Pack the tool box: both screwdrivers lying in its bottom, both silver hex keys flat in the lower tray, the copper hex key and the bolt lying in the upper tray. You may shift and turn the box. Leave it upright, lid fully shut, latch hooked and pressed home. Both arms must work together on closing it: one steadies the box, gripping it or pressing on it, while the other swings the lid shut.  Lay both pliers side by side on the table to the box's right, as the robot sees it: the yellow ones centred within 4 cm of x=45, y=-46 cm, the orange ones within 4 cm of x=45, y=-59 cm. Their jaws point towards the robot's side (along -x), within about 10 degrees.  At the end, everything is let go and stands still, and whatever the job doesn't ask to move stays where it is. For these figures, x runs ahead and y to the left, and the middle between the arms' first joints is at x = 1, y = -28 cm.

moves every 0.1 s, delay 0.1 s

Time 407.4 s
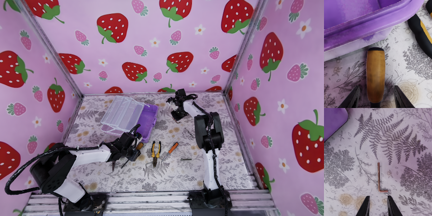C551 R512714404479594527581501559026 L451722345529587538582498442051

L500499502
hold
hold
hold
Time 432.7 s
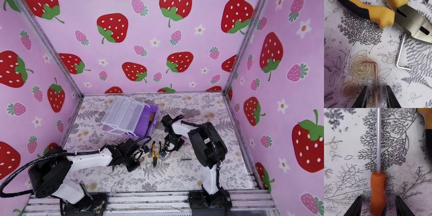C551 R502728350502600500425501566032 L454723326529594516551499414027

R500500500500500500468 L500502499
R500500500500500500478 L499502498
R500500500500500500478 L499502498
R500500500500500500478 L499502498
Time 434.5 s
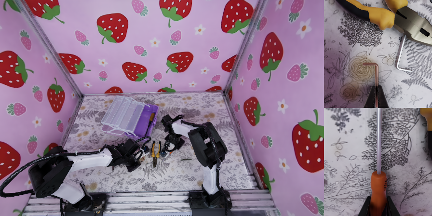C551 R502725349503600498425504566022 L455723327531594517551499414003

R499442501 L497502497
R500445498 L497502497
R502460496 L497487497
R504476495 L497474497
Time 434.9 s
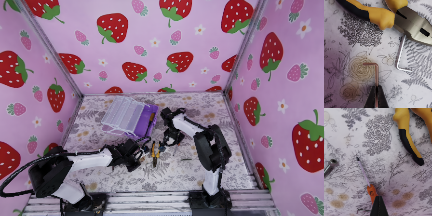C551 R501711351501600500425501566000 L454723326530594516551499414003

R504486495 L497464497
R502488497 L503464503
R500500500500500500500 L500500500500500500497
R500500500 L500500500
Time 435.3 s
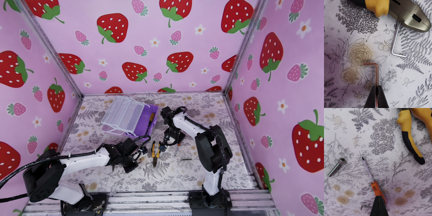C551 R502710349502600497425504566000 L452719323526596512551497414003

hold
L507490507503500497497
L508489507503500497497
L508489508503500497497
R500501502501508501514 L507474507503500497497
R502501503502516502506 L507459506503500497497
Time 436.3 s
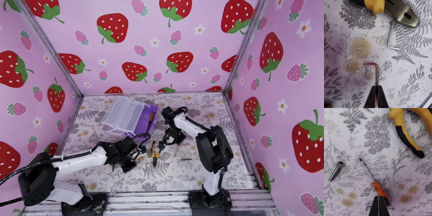C551 R503711351500600499438501578003 L450712321523597509551496414003

R501500504502519504506 L505455506503500497497
R501501505503522504500 L502453504503500497497
R500501504502518504500 L503460504503499497497
R500500504502519504500 L502454507504499496497
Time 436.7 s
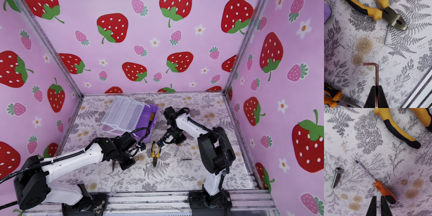C551 R504711352498600501453498588007 L450702322524597510550497414003

R500500505503521505500 L500451508503498497497
R500500504503517504500 L501456509503498497497
R501500505503519504505 L497463521504496496497
R500500507503521504505 L489472532504492497497
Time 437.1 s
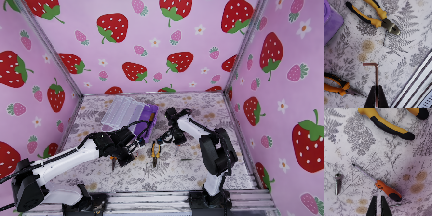C551 R504711354496600503469496595010 L451693323524597510551496414003

R500500506503518504500 L489477532504493497497
R501500506503520504500 L491478537505494497497
R501499507503522505500 L492481540505494497497
R501499507503518504500 L494483536505495497497
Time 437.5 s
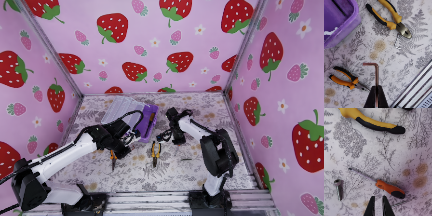C551 R505712355495600505488494599012 L445690332523597512561496421003

R501500507503520504505 L493482540506495496497
R501500507504521505505 L493480541507495496497
R501500506503518504500 L495480537507496496497
R501499508504520504500 L493480541507494496497
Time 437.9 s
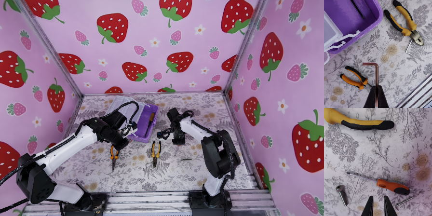C551 R507712356493599508506493600017 L441688342522596515568496427003

R501499510505522504500 L492480543507494496497
R501499508504518504500 L493481539507495497497
R502499509505520503506 L491480541507494497497
R503499510505522503506 L491480543507494497497
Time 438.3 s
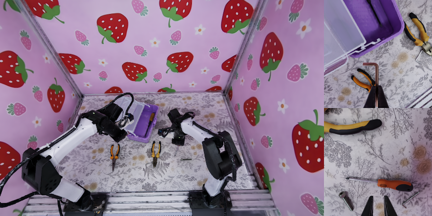C551 R507712357492599510524492597019 L438687351522596518574496432003

R503499510505519503500 L493480539507495497497
R503499510505520503500 L489481542507494498497
R504498512506522503500 L489480542507494498497
R504498511505519502500 L491480538507495498497
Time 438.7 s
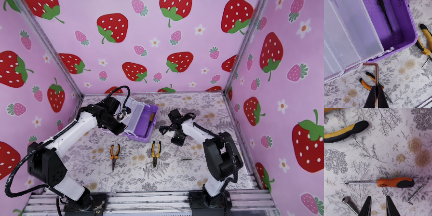C551 R508713359492599513542491590022 L435685362521596521579496439003

R504498511506521502505 L488480541507494498497
R504498512506522503505 L487480542507493498497
R504498511506519502500 L490481538507494498497
R503498512506520503500 L488483540507493498497
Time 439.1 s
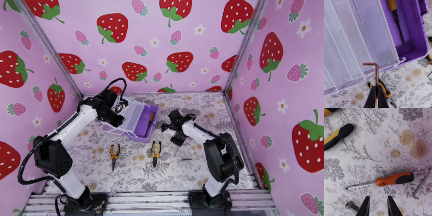C551 R510713360493598516558491581027 L431683373520595524583497445003

R503498513506523503500 L487485541506491498497
R503498511506519502500 L489485538506492498497
R503498512506521503505 L488498536506492498497
R504498512507522503505 L490508531506493498497
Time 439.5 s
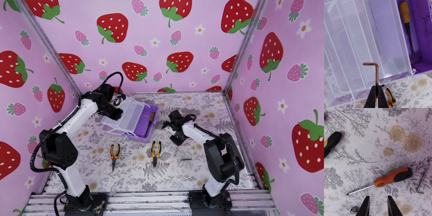C551 R512713361494598519572491569029 L428683382519595526587496451003

R503497511506519502500 L493506528506495498497
R502496512507518502500 L495510525507496498497
R502496512507517502500 L497512520507497498497
R502497512507516502500 L499513517507498499497
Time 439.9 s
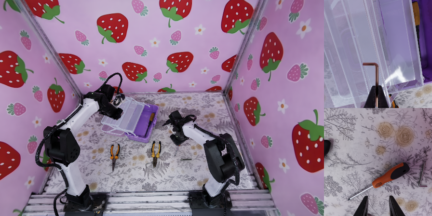C551 R514713362496598521583492554031 L427690385518595526589496454003

R502497511506514502500 L499510517507498499497
R502497511506518502506 L499501518508499499497
R503497512507522503506 L499496517508499499497
R503497513508526503506 L498493516508499499497
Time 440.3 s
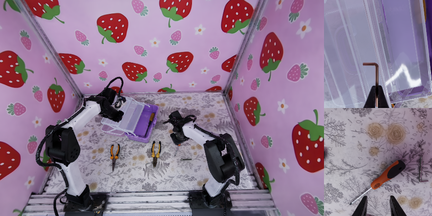C551 R515713362498597523591493540037 L427694385518595526589496454003

R503498513508528503500 L498493515507499499497
R503498513508529503500 L498493514506499499497
R503499513507529503500 L498492514506499499497
R504500513507529503505 L498492512505499499497
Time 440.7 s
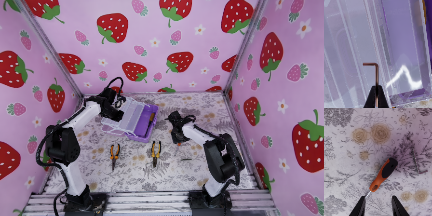C551 R518713363501597526599495515039 L427694387519594528589496454003

R504500513507529503505 L498493509504499500497
R503501514507530502506 L499494507503500500497
R503502514507530502500 L500495505
R502502515507530502500 L500495504
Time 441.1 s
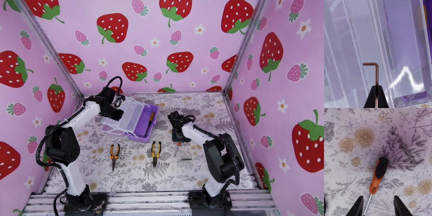C551 R520714363506596527599498487047 L426693388519593531589497455003

R503499516507530502500 L500497503
R501497516507522501500
R501497514506513500500
R500498511505507499500
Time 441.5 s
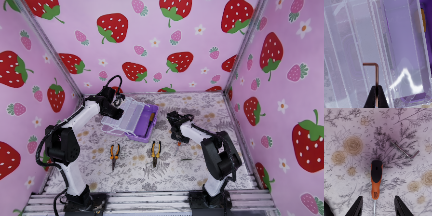C551 R522714364509596528594501465047 L427692389519593532589497455003

R500498510504504498500
R500498510504502497500
R500498510504501497500
R499499510503500498500
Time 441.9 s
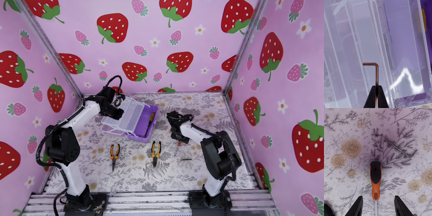C551 R522714364511595529592501462047 L427692389519593532589497455003

R499499508
R499499506
R499499504
R499499502
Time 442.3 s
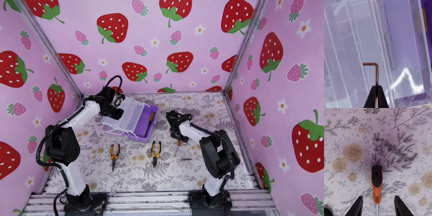C551 R522714366512594531592501462047 L426692389519593532589497455003

hold
hold
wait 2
R501510501 L499502498
R501518502 L498504498499500501497
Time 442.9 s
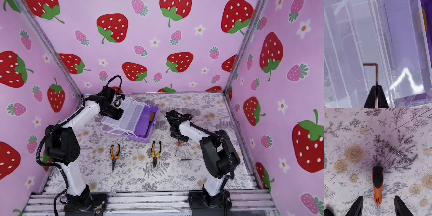C551 R522714366512594531592501462047 L426692389519593532589497455003

R502524502 L498506497
R503524499 L498506497
R504522497 L497508496498499501497
R503518498 L497509496
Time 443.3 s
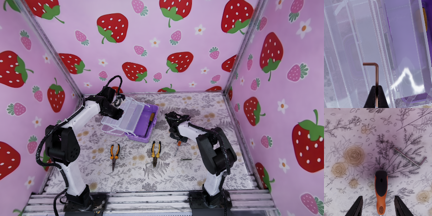C551 R521719368512594532593501462047 L426692389518593532589498455003

R504517498 L497511495498499502497
R505517497 L497512494498499502497
R506516496 L497513494497500502497
R506513495 L498512493497500501497
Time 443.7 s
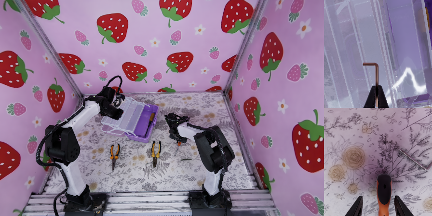C551 R520722369511594533593502463047 L426693389517593532589499455003

R506513495 L499510494
R506513494 L499510494
R506513493 L499510494
R506511493 L499510494
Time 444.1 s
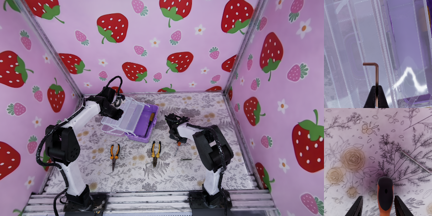C551 R520724370511594533593502463047 L426694389517593532589499455003

R506509493 L499508495
R506508493 L499505497
R506508492
R506508492497500499500
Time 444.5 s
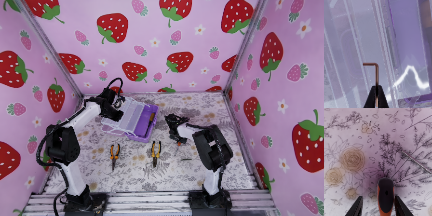C551 R521724370511594533593502463047 L425696388516594530589499455003

R505507493
R502504496
R501502498499500500460
R500501499500500500460
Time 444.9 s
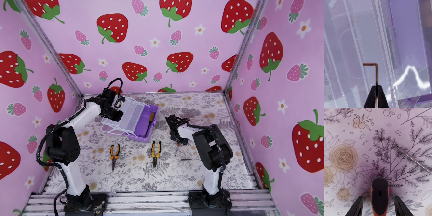C551 R522726368512594532593501463028 L425696388516594530589499455003

R500500499500500500472
R500500499500500500479
R500500499500500500479
R500500499500500500479
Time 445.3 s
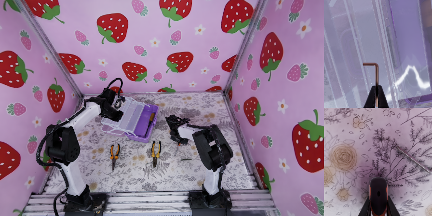C551 R522726368512594532593501463022 L425696388516594530589499455003

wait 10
R500486499
R500471499
R500456499
R498443504
R488438513504499503490
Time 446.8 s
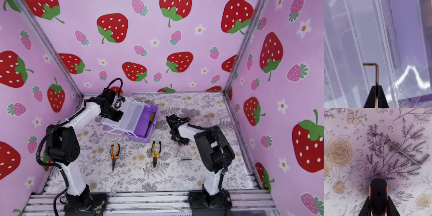C551 R523720366513595529593498463022 L425696388516594530589499455003

R480442515504498503490
R470457517504496503490
R462470518504495503490
R470483514502496502490
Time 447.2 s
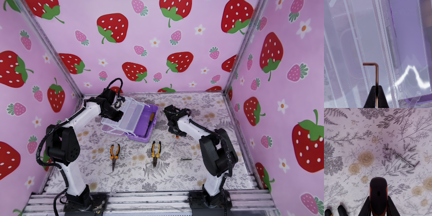C551 R514705373509593535594503467022 L425696388516594530589499455003

R469489517502497502490
R467488519503497503490
R469485519504497504490
R464483521505496504490
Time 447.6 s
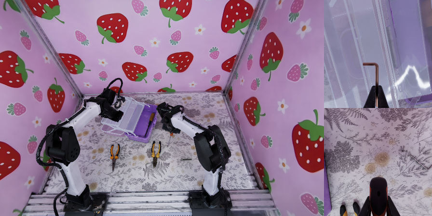C551 R507705376507593535595504471022 L425696388516594530589499455003

R462482522505496505490
R467484521505497504490
R465485521505497504490
R463484521505496504490
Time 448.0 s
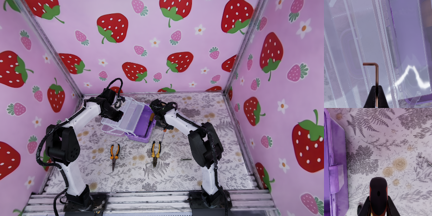C551 R498702381504592538597507475022 L425696388516594530589499455003

R467484520504497504490
R464483520505496505490
R463483520505496505490
R468484518504496504490
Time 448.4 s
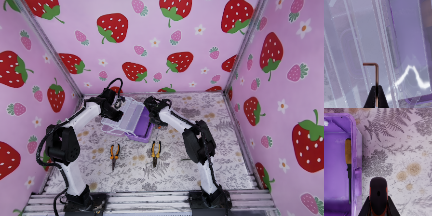C551 R488700387500591541597510478022 L425696388516594530589499455003

R464485519504496504490
R461485519504495504490
R467486517504496504490
R465492516504495504490
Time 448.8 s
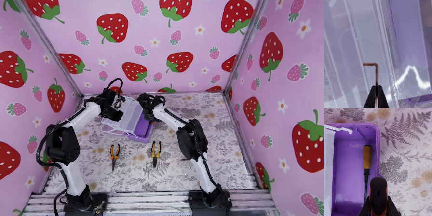C551 R478698393496590544598513482022 L425696388516594530589499455003

R463497517504494504490
R468496516504495504490
R471508514504495504490
R475517511504496504490
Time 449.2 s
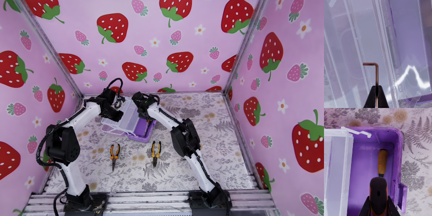C551 R470702397493589545598514486022 L425696388516594530589499455003

R478512512505496504490
R481517511505497504490
R484519508504497503490
R486520507504498503490
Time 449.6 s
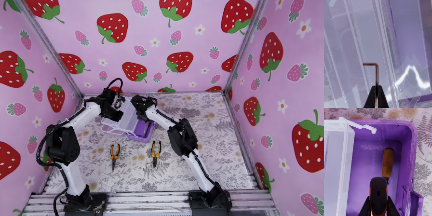C551 R468708398492589545598515487022 L425696388516594530589499455003

R486513508504498504490
R487510507504498504490
R487506508504498504490
R487506507504498504490
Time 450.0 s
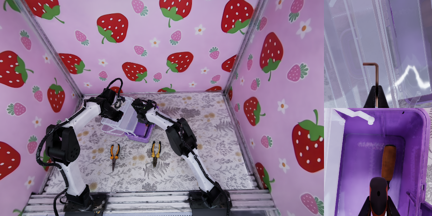C551 R468714398492589545598515487022 L425696388516594530589499455003

R488506506504498503490
R489507506503498503490
R489507506503498503490
R489506506503498503490
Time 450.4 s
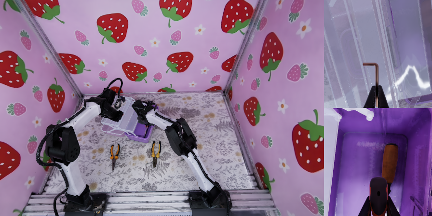C551 R468717398492588546598516488022 L425696388516594530589499455003

R489505505503498503490
R490504505502498502490
R491503504502498502490
R492502503
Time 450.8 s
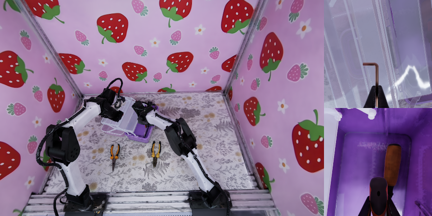C551 R467717399490588547598517488022 L425696388516594530589499455003

R492501503
R493501502
R493501502
R494501502
